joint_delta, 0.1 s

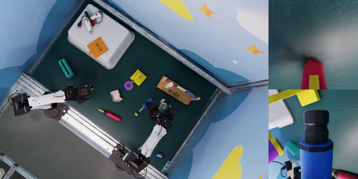R joints -4 104 79 -58 -50 28, 359 -206 151, 14 76 -64, -44 -53 -73, 26. L joints -39 77 44 -55 2 -26, 154 171 57, 1 -4 -100, -24 -97 3, 27. Camera 313 -144 1471, 6 4 -100, 58 -81 0

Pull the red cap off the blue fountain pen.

R500500500508502499474 L500508501489489497522
